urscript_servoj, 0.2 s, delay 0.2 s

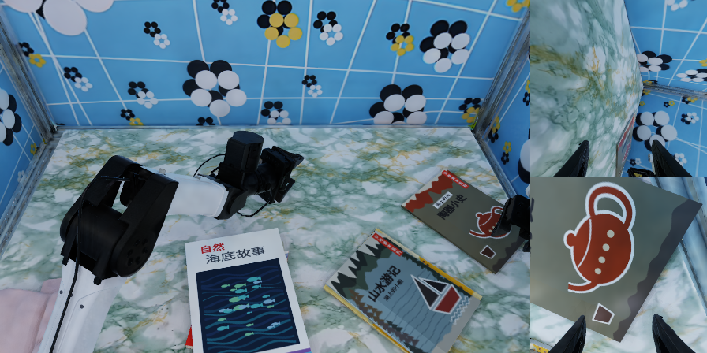R joints -31 113 80 -49 -10 -2, 353 -483 46, 20 8 -98, -47 -87 -17, 59. L joints -31 136 89 23 16 -84, 523 -61 70, 61 -68 -40, 28 -29 91, 58. Camera -101 12 716, 68 -1 -73, -1 -100 0
servoj([-0.5409, 1.9809, 1.3938, -0.8556, -0.1787, -0.0345]) # right
rq_move(92) # right
servoj([-0.5324, 2.3727, 1.5577, 0.4068, 0.2760, -1.4676]) # left
rq_move(95) # left

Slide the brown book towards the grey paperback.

servoj([-0.5522, 2.0038, 1.4480, -0.8346, -0.1218, -0.0551]) # right
rq_move(91) # right
rq_move(92) # left
